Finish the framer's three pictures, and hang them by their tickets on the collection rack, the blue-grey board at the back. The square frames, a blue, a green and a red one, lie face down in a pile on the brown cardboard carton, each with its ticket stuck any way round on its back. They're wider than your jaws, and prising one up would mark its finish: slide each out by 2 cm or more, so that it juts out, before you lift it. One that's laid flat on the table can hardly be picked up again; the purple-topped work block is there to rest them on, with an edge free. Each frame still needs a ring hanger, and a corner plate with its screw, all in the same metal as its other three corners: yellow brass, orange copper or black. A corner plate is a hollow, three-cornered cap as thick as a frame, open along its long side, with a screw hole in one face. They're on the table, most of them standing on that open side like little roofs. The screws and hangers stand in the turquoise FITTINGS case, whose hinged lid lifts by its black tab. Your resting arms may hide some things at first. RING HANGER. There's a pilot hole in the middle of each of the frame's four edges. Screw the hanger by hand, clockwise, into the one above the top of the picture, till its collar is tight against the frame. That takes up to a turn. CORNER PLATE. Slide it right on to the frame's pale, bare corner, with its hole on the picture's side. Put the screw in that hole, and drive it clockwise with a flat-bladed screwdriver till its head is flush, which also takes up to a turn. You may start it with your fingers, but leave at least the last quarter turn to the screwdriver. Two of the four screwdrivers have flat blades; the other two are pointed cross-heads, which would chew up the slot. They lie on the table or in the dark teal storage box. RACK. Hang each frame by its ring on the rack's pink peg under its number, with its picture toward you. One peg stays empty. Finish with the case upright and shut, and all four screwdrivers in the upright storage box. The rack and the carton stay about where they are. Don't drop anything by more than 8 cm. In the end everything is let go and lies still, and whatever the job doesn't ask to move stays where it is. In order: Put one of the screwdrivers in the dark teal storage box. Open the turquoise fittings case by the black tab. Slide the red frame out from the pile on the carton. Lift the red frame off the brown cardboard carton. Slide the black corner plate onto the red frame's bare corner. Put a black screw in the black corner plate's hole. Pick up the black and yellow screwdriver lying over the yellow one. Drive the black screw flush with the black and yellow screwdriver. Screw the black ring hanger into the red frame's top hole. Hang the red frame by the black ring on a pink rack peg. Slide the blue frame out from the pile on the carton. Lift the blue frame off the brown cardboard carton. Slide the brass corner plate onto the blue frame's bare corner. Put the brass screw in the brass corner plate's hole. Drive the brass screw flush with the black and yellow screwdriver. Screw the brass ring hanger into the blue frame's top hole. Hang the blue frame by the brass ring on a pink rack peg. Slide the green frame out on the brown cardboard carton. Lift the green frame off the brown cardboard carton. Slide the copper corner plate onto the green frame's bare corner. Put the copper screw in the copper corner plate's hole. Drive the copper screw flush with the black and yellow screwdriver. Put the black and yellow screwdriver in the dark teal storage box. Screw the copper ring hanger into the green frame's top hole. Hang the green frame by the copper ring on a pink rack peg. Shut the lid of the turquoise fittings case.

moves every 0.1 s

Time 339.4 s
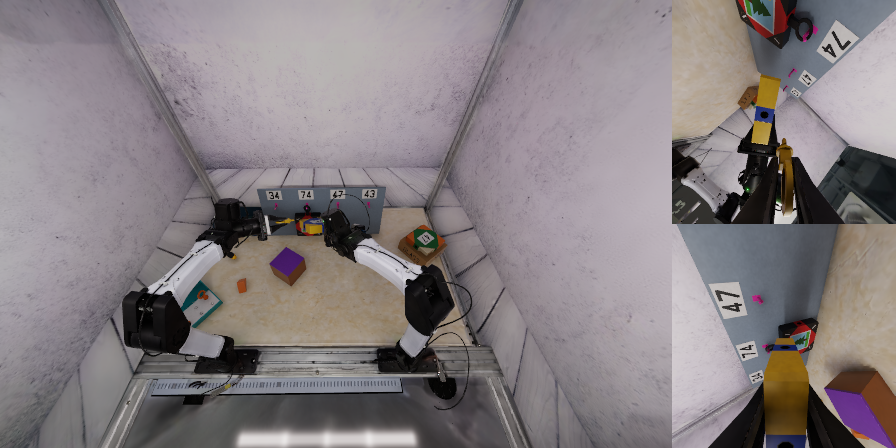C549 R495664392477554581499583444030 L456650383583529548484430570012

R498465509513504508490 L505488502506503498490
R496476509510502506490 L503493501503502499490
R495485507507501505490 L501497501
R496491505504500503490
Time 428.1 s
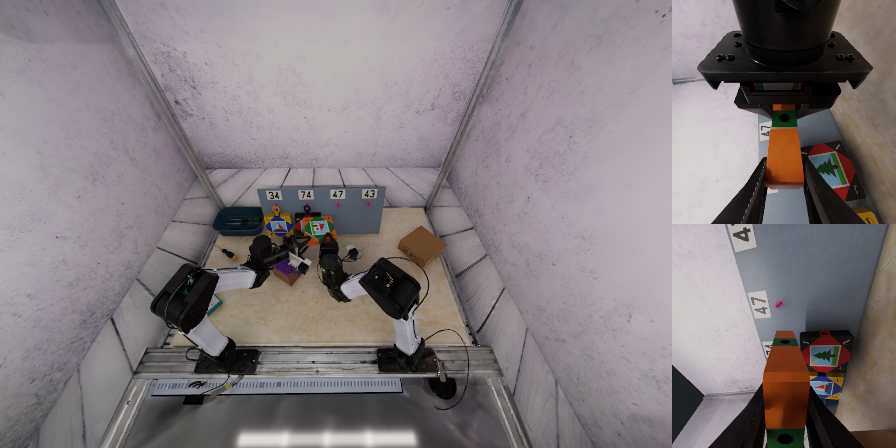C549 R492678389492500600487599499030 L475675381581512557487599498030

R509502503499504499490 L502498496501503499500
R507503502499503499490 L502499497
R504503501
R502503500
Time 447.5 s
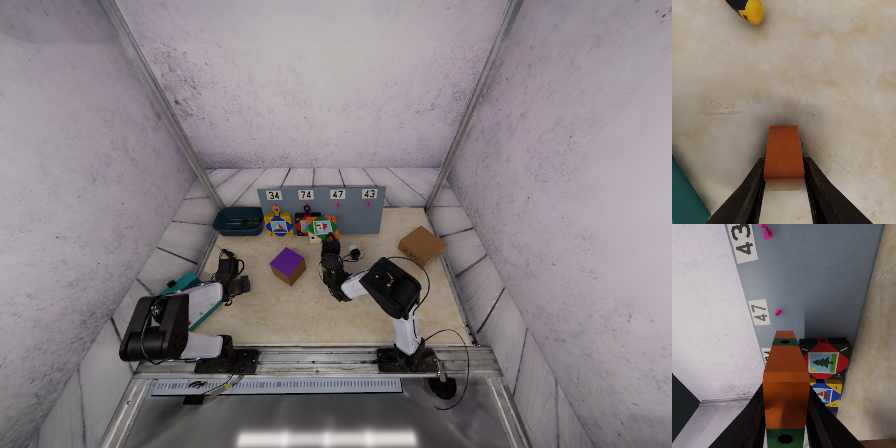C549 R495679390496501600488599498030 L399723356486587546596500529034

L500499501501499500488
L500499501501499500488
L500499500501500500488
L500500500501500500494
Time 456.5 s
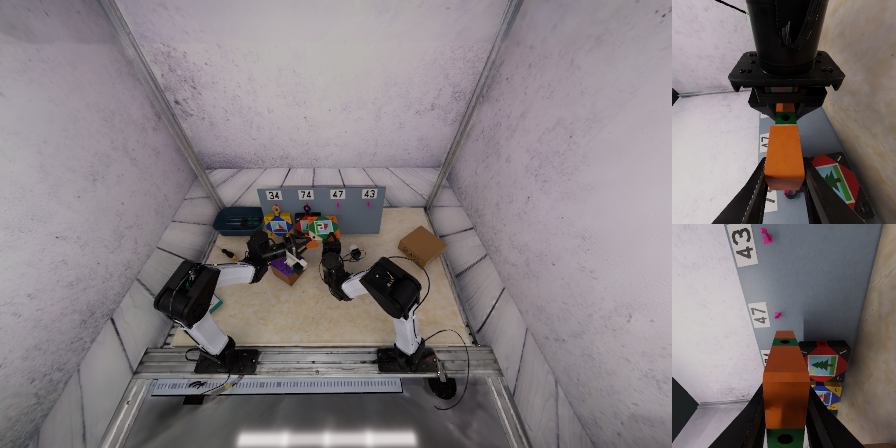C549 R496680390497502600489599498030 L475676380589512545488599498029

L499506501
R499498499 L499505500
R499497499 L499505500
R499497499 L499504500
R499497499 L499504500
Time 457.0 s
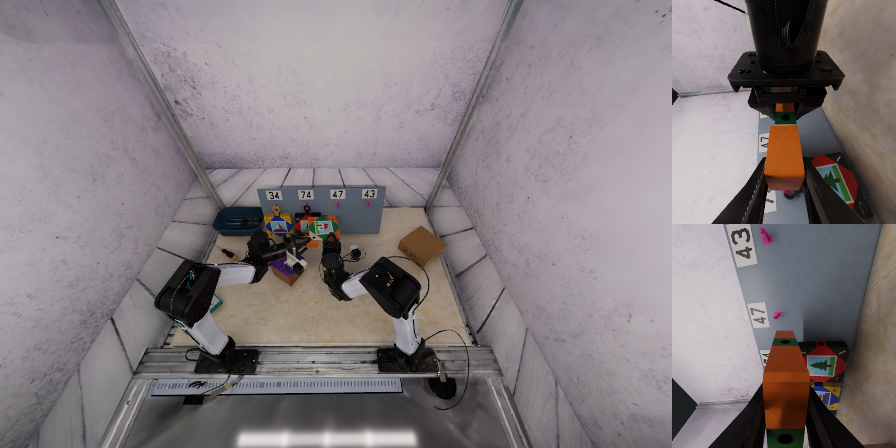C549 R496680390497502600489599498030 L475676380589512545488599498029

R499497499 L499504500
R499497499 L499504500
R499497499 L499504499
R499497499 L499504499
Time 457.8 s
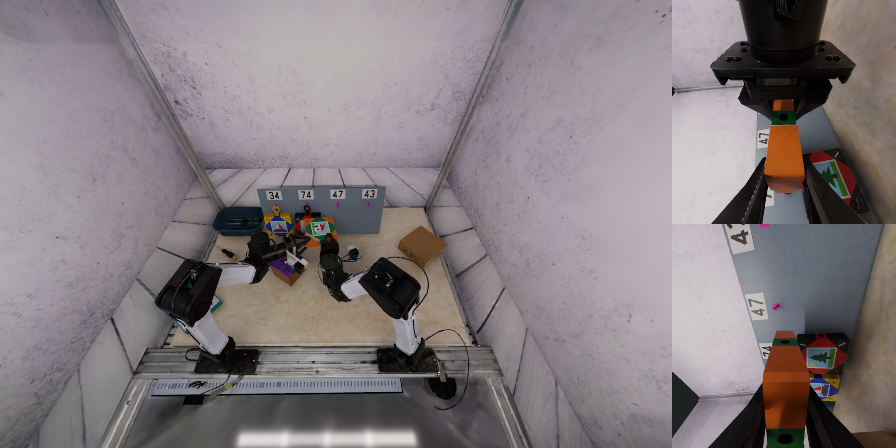C549 R493680389492502600489599497030 L475677382587512548488599497029

R511498503500505501490 L502501494499504501500
R511498503500505501490 L502501494499504501500
R509498503500504500490 L502501494499503501500
R507498502500504500490 L502501494499503500500
R507498502501503501490 L502500495499503500500
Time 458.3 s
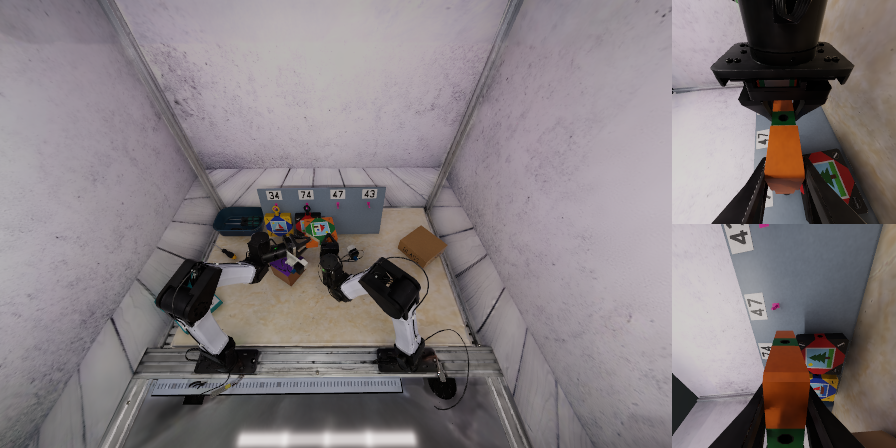C549 R493680389492502600489599497030 L475677382587513547488599496029

R507497502501503501490 L501499496
R505497502 L501499497
R504497502 L501499498
R504496502
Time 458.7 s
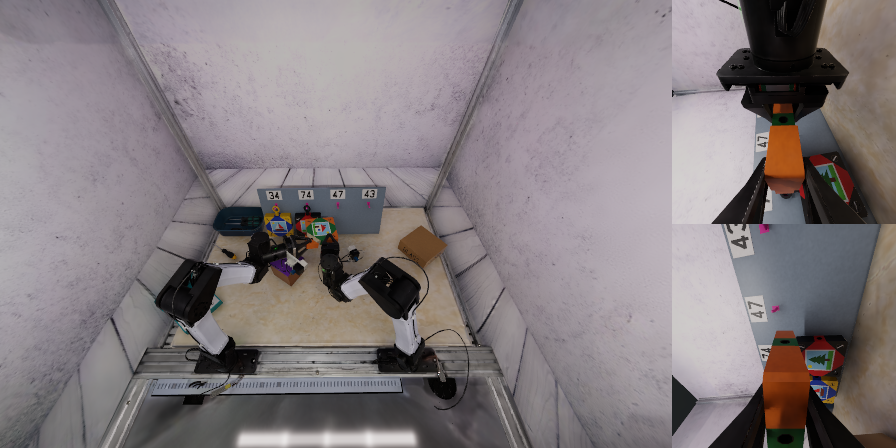C549 R494680389494502600489599497030 L475678381588513545487599496029

R503496501
R502496501
R501497500
R500497500
R500497500
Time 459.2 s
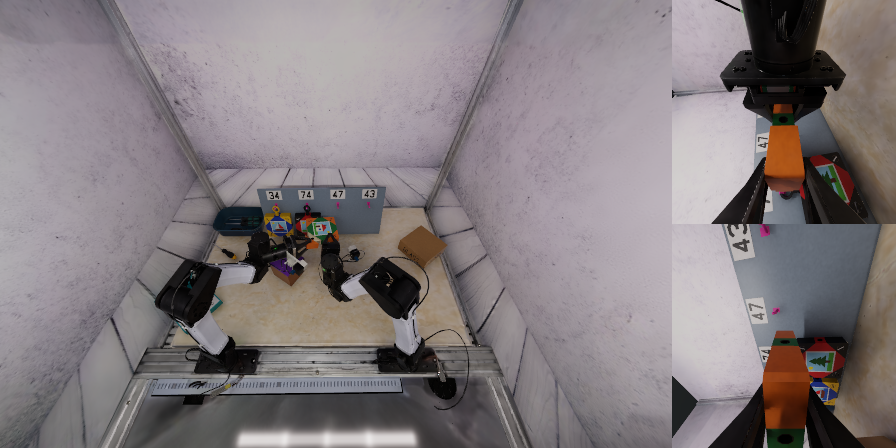C549 R494680390495502600489599497030 L475677380589513545487599496029

R500497500
R500497500
R500498500
R500498500 L502499505
R500498500 L504499509501499500500
R500498500 L504499510
L504500513
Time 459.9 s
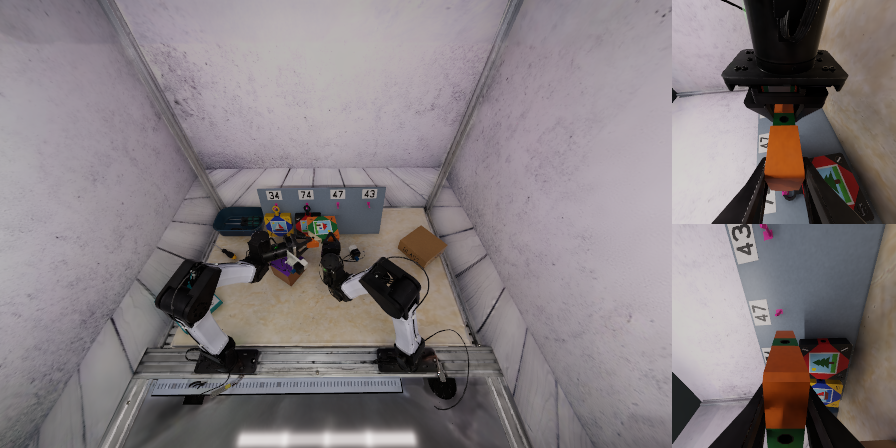C549 R495679390496501600487599499030 L476676381589512544488599497030

R498502499 L504503514
R496503499 L505504514500499500500
R495504499499498499490 L506504514
R494504499499497499490 L506504514501498500500
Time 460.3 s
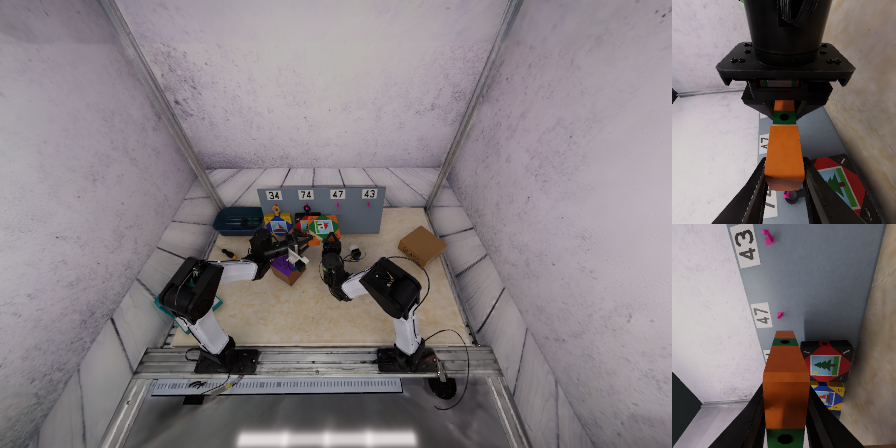C549 R496679390497500600487599499030 L477676383589512544488599498030

R494504499499497499490 L506504515
R495503499 L505504513
R496503499 L503503510
R497503500 L502503508
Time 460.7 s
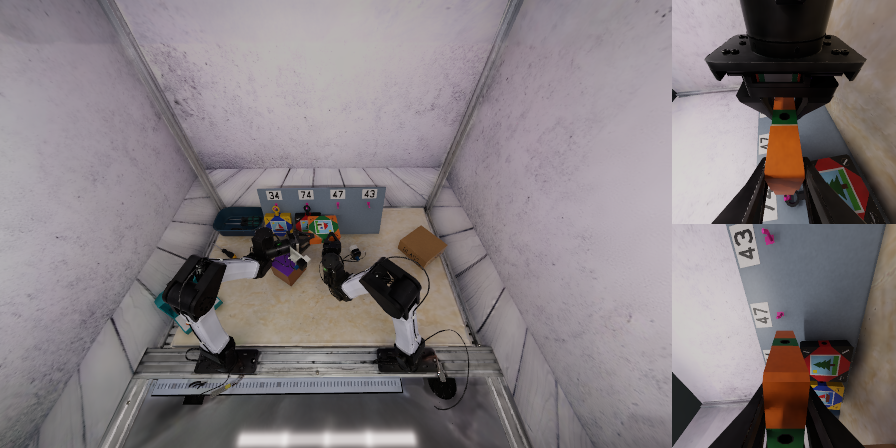C549 R496679390497500600487599499030 L478676385589512545488599498030

R498503500 L502503507
R499503500 L502503507
R499503500 L502503507
R500502500 L502502506
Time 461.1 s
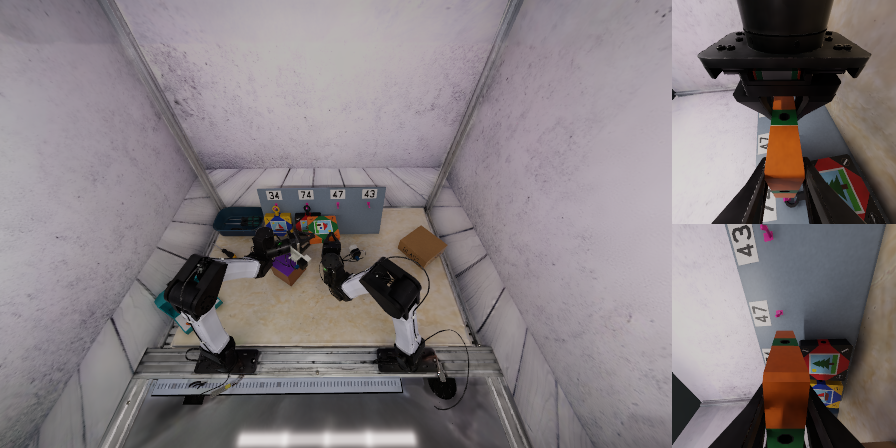C549 R495679390496501600488599499030 L479676386589512545488599498030

L501501504
L500500503
L499500503
L499500503
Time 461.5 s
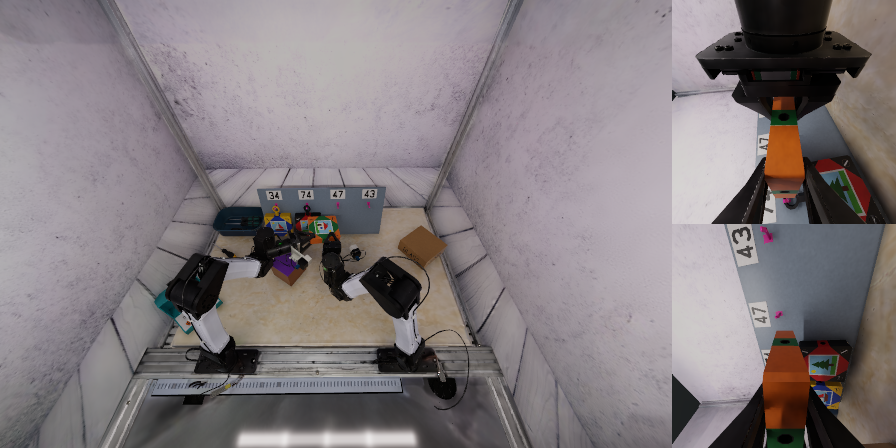C549 R496679390496501600488599498030 L479677386589511545488599499030

L499500503
L499500502
R498500499 L499500502
R498501499 L499500502
R498501499 L499500502
L499500502
L499500502
L499500502
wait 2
L499500501500500500539
L499500501500500500539
R500502500 L501498498500502500524
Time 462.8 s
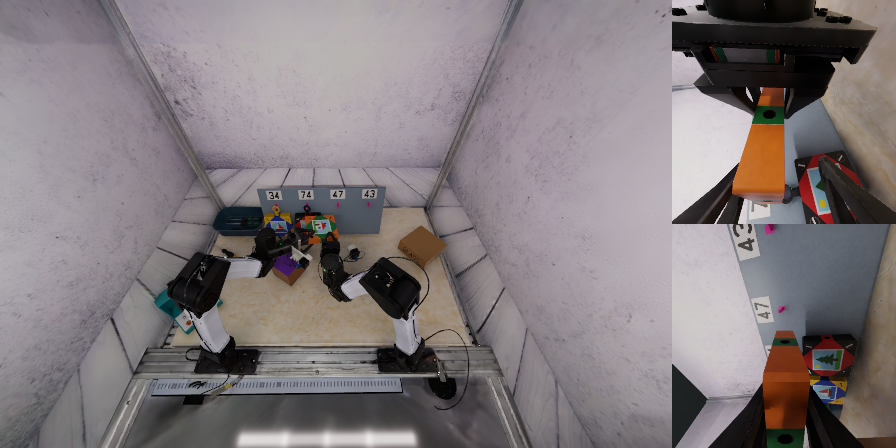C549 R494678389494499600485599500030 L478679388586514549487599496067

R506506503497502497490 L503491494502504499500
R507507503497503496490 L504490493502505499500
R506507503497503496490 L503490493502505499500
R505506502498502497490 L503490494502504499500
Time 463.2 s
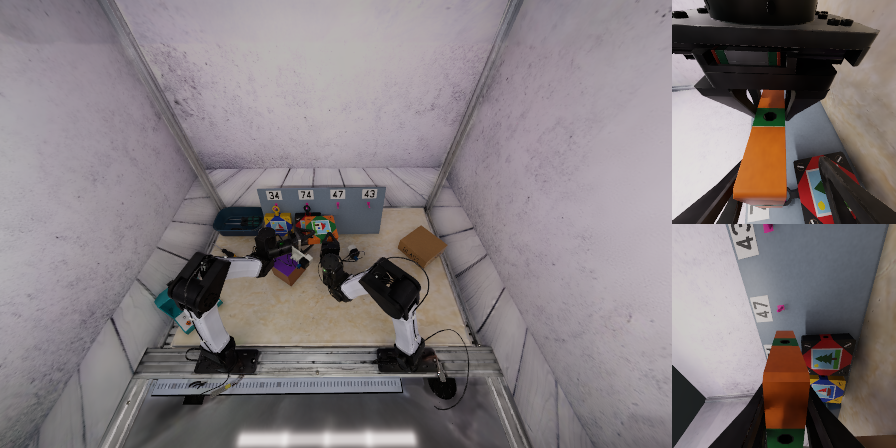C549 R494678389494500600486599499030 L479679388587514547486599496068

R504504502498502497490 L502491495503503499500
R503503502 L501491496503502499500
R503502502 L500492498
R503500501 L500494499
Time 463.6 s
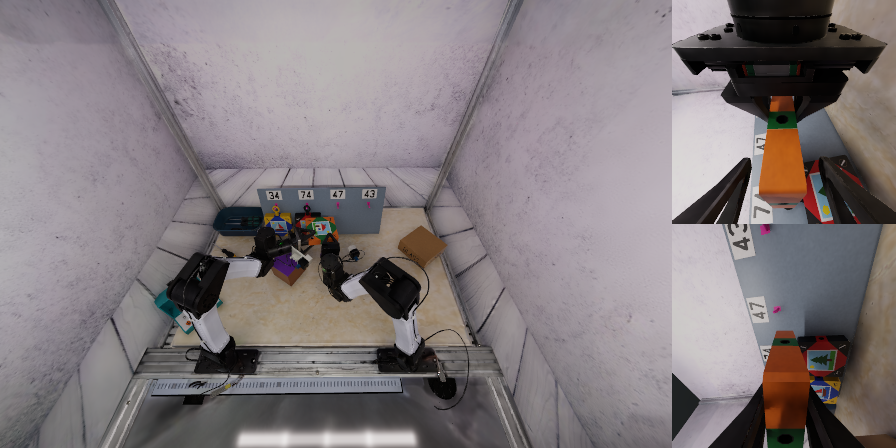C549 R494680389494502600488599497030 L479678387588513545487599497068

R502498501 L500497500
R501498501
R500498500
R500498500
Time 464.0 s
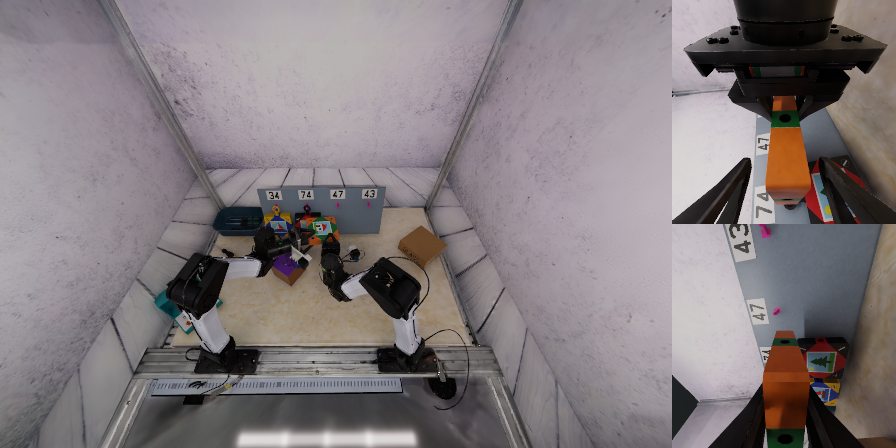C549 R495680390495502600489599497030 L479677387588512545487599498068

R500498500
R500498500
R499498500
R499498500
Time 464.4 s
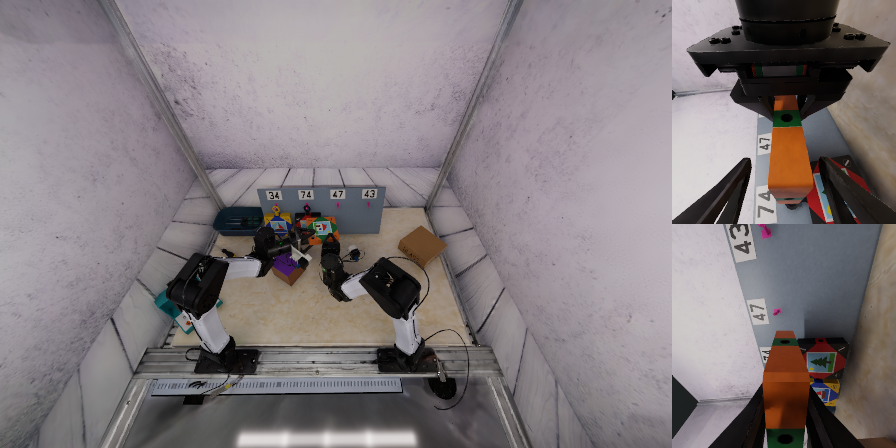C549 R495680390495502600489599497030 L479677387588512545488599499068

R499498500
R500498500 L499502500
R499498500
R500498500 L491502495
R499498500 L483501491
R499498500 L476501486
R500498500 L474499484500502500500
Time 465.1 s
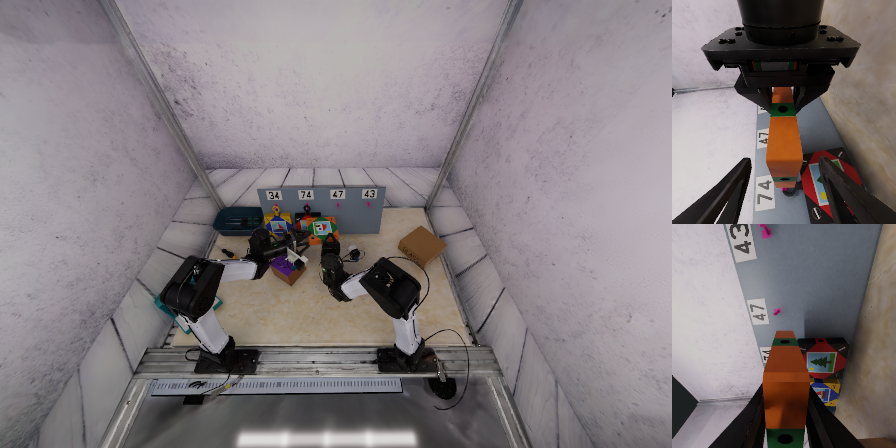C549 R495680390495502600489599498030 L474677385587512547487599498068

L474501484498502500500
L475505484496502500500
L471510491491497501500
L467514497486492502500
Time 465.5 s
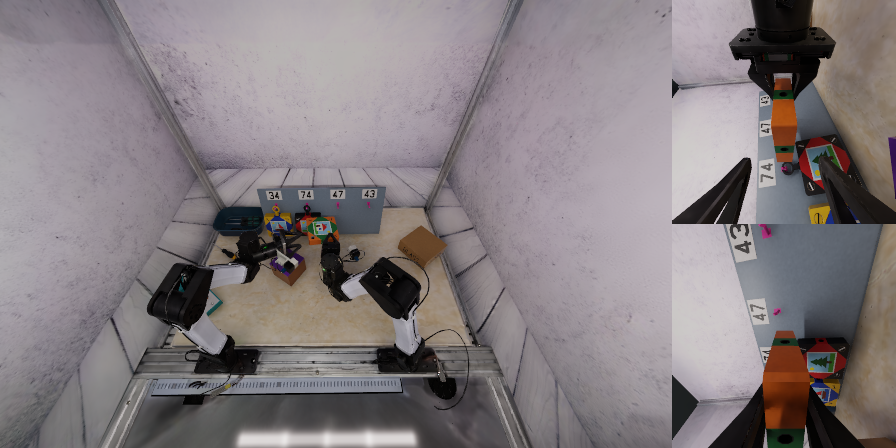C549 R495680390495502600489599498030 L464676382586512550488599497068

L459522501478487503500
L453530500471483503500
L438535494464477503500
L426538487460473503500
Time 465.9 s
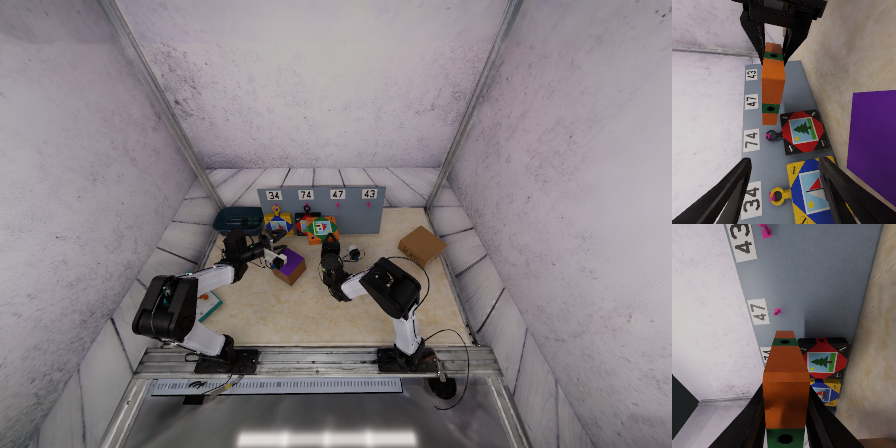C549 R495680390495502600489599498030 L448678384575525562487596476068

L421538473458471502500
L422539462457470500500
L429542448455470499460
L434544438454470498460
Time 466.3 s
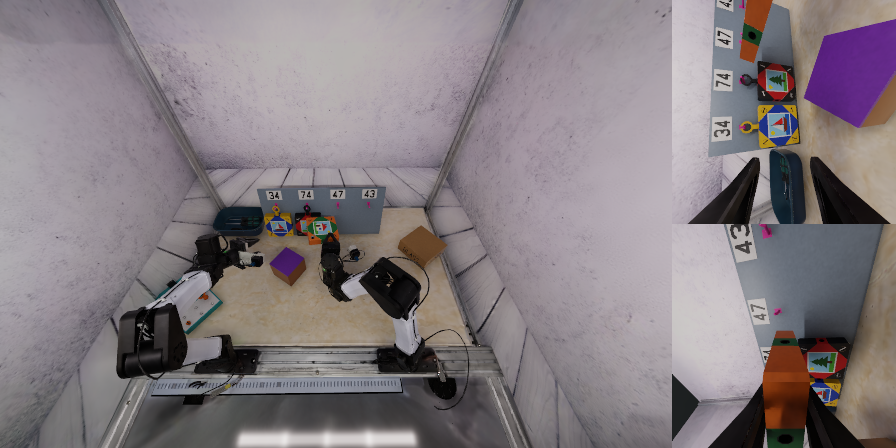C549 R495680390495502600489599498030 L421682377551547572499584446039

L439543429454468497474
L441539424454466497495
L443532423456465499500
L444526423458464500500
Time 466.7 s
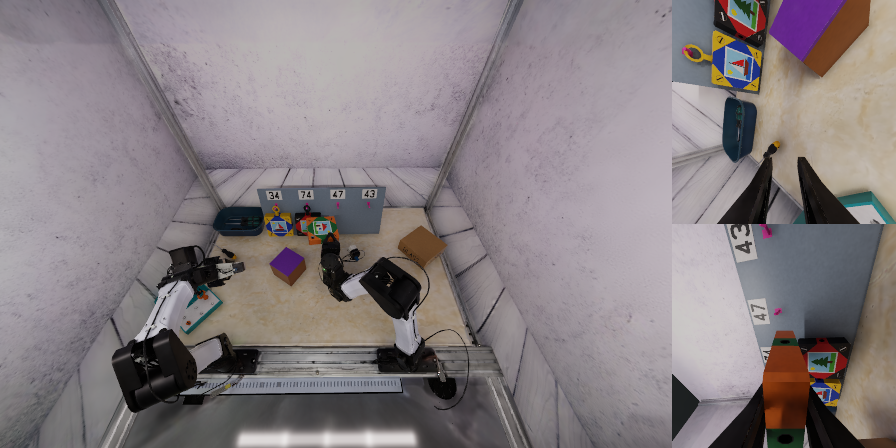C549 R495679390495502600488599498030 L399689359524572565523561424024

L446523423459464501500
L447521422460464501500
L449520422460464501500
L450519422460464500500
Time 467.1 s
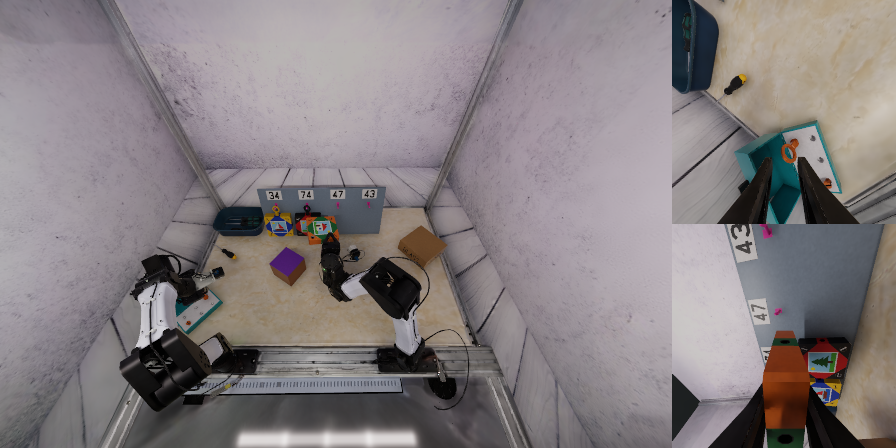C549 R495679390495501600488599498030 L378692339497591542551538423024

L455521426463467496500
L459521430467469493500
L469525447476476493500
L477529463484482494500
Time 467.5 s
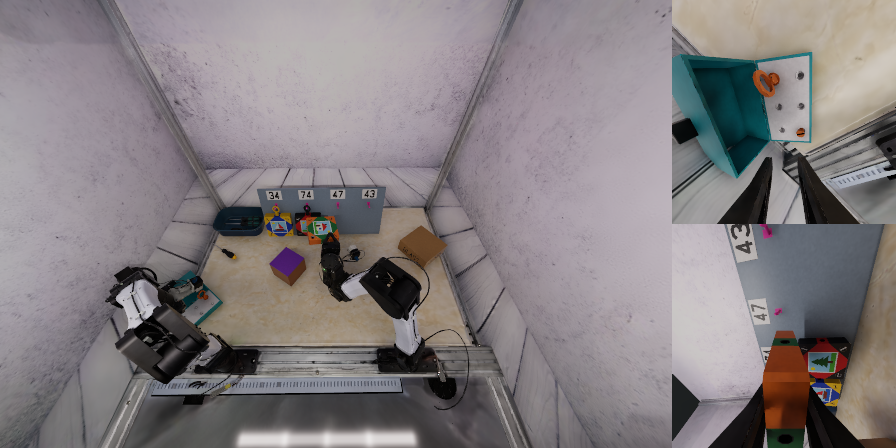C549 R495679390495501600488599498030 L361698321489598514574517436024

L495532477489490493500
L508535484491495491500
L514527488493497491500
L512517491495498493500
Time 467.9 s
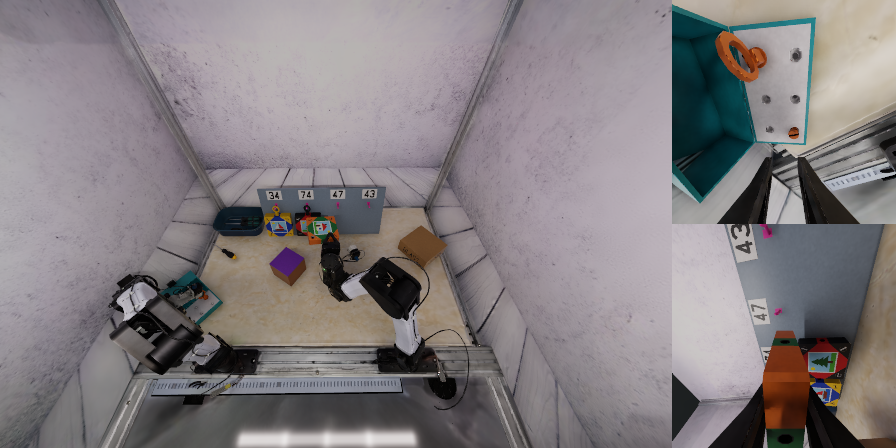C549 R495679390495501600488599498030 L360706318492599507578511438024

L509509494497498495500
L509507494497498495500
L511507493497498494500
L511507493496498494500
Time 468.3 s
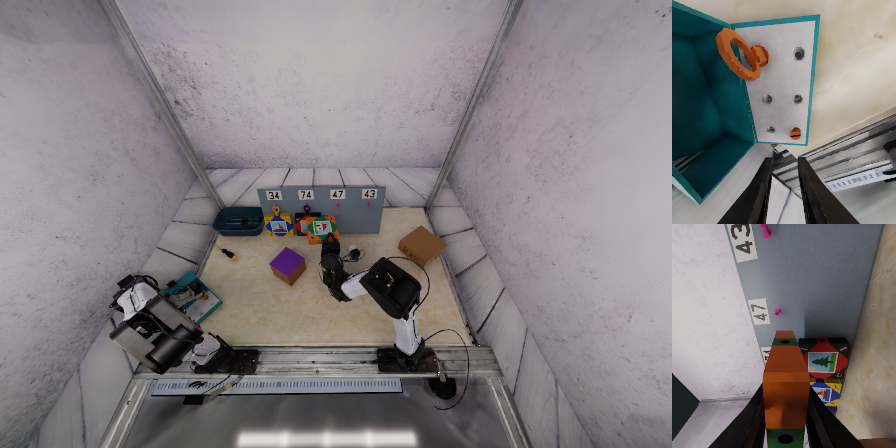C549 R495679390495501600488599498030 L360706318491599507578511439024

L511507493497499494500
L509505494497499495500
L507503496498500496500
L504501498
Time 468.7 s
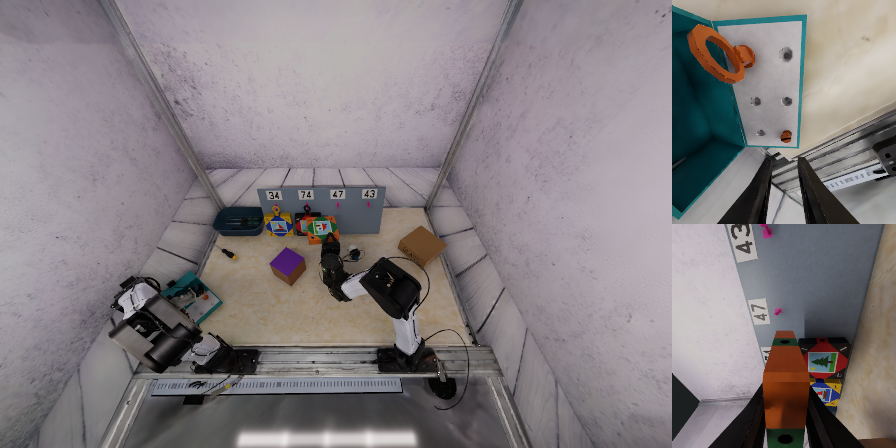C549 R495679390495501600488599498030 L362708316495600504579507439024

hold
hold
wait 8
L497506501501499502500
L496512501501498504500
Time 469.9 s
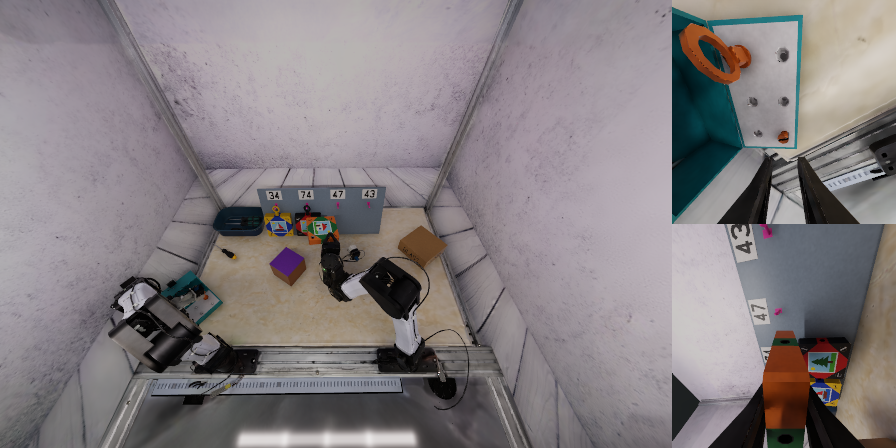C549 R495679390495501600488599498030 L363708316496600504579506439024

L496513501501499504500
L496514501501499503500
L493512502501499504500
L494512502501499503500
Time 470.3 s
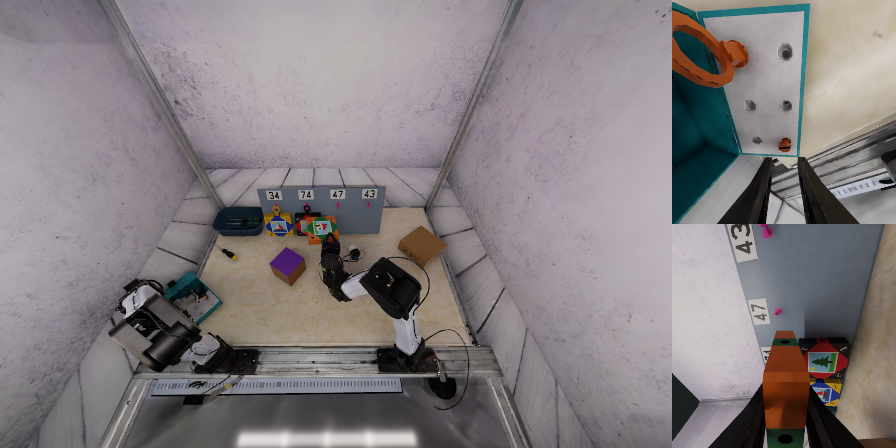C549 R495679390495501600488599498030 L362712316494600505579508440024

L495510501
L497509501
L498510500
L500511499499499501500
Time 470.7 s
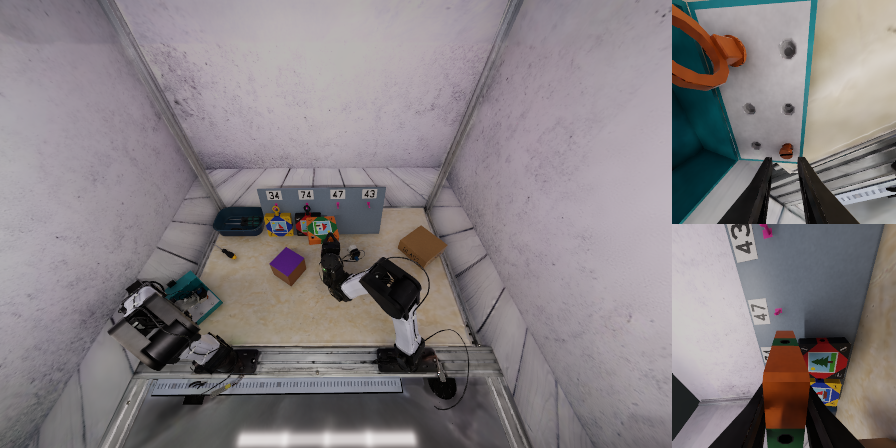C549 R495679390495501600488599498030 L362714317494600506580508440024

L500511499
L499508499
L499505499
L499503500
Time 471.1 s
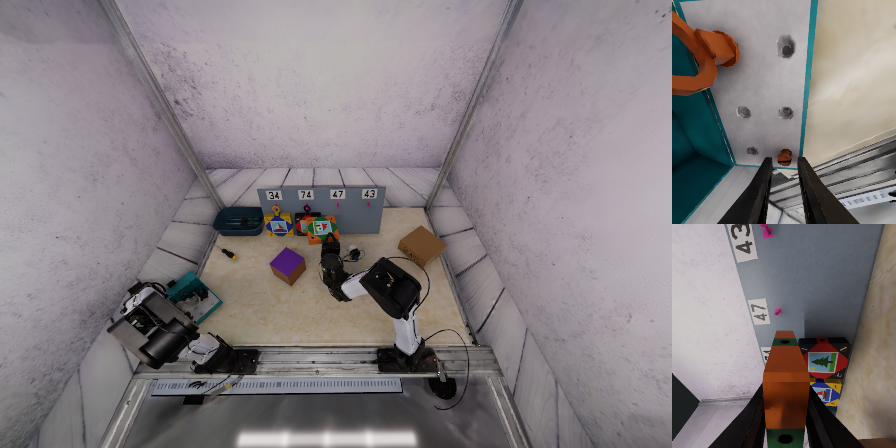C549 R495679390495501600488599498030 L362716316494600505580508440024

L499503499
L500503499
L500503499
L500502499
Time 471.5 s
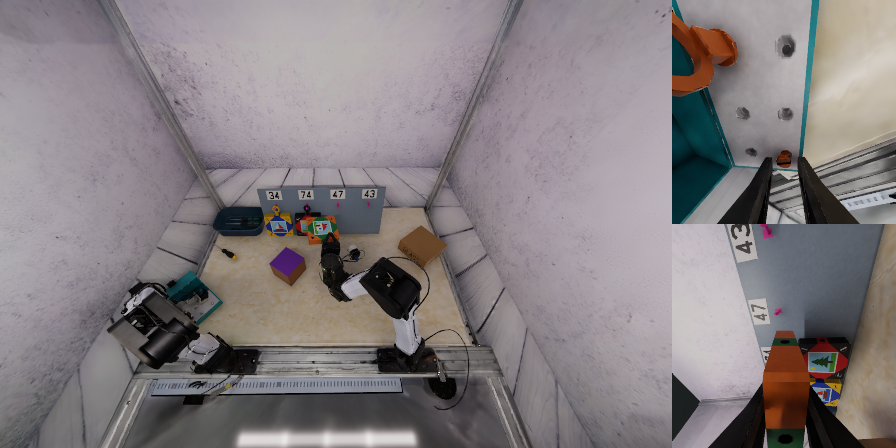C549 R495679390495501600488599498030 L362717316494600505580508441024

hold
hold
hold
hold
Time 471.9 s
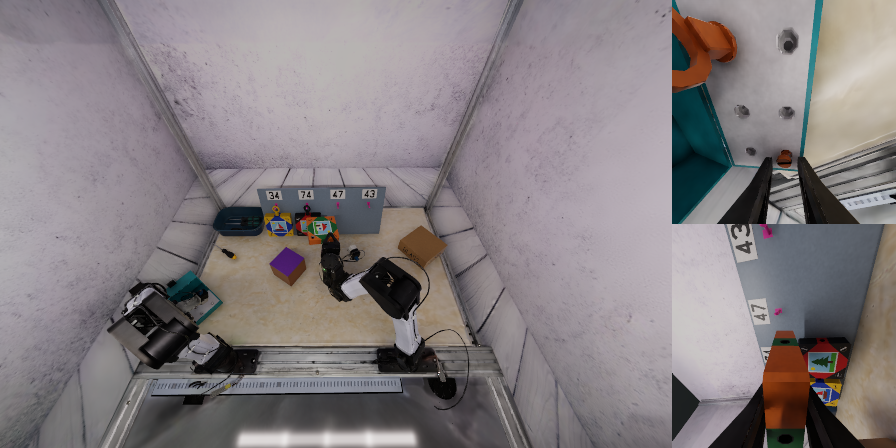C549 R495679390495501600488599498030 L362717316493600505580508441024

hold
L500500500500500499476
L500500500500500499476
L500500500500500499487
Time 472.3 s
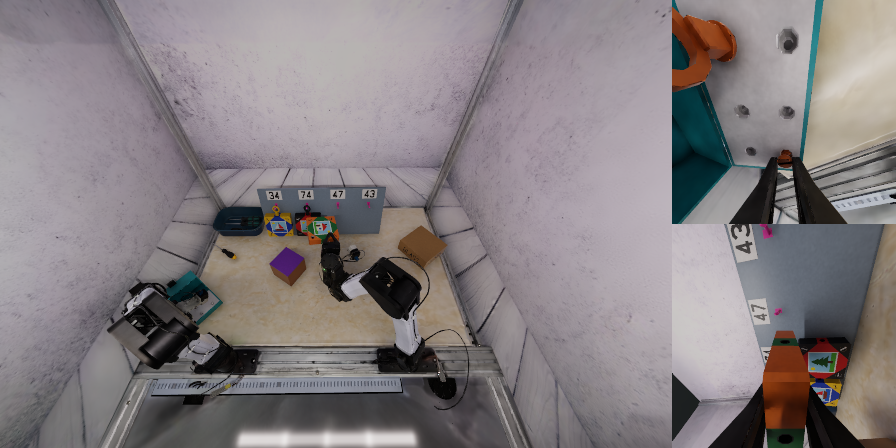C549 R495679390495501600488599498030 L362717316493600504580508441014

L500500501500501499487
L500500501500501499487
hold
hold
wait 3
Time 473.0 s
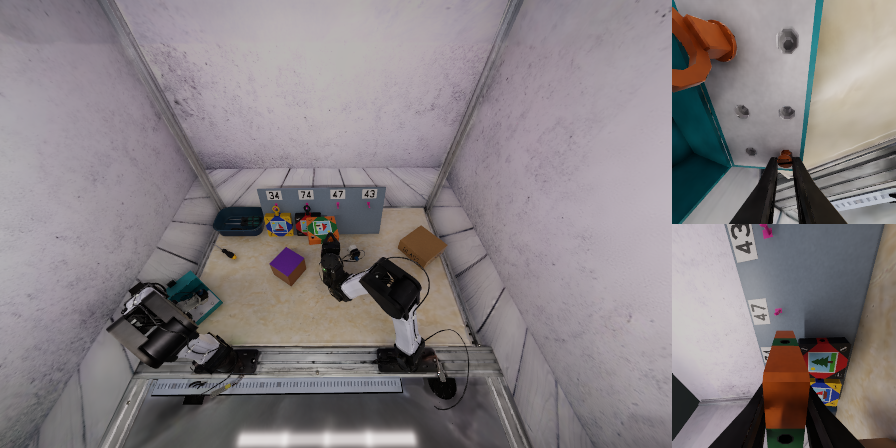C549 R495679390495501600488599498030 L362717316494600504580508441014

hold
hold
L501492500
L502484499
L504476498499500498490
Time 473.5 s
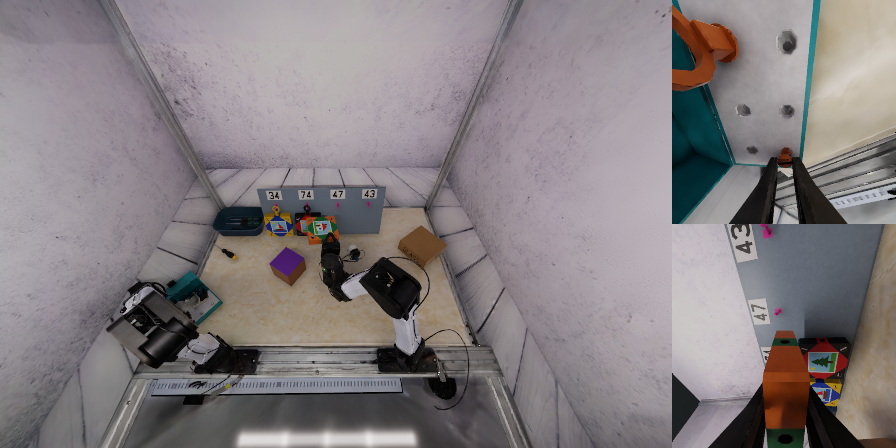C549 R495679390495501600488599498030 L362715316494600504580507441014

L507471497
L507464496
L508459495
L504461497500499500490
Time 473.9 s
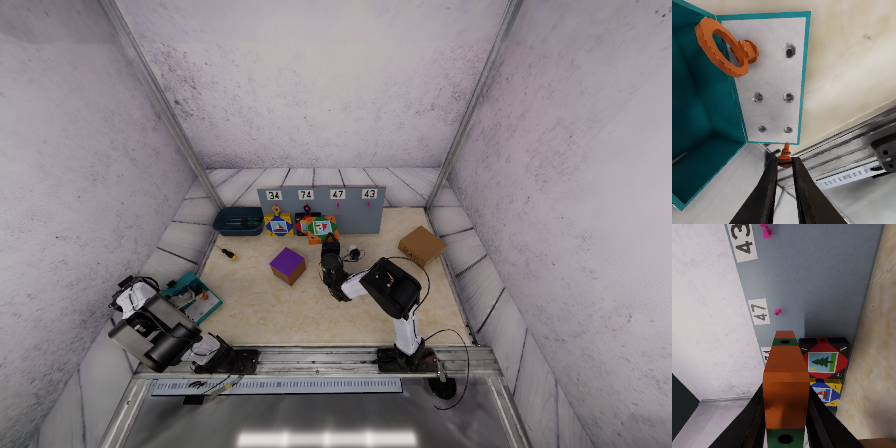C549 R495679390495501600488599498030 L361705316494600504580507441014

L501466500501499501490
L503480499
L504489498
L505494497
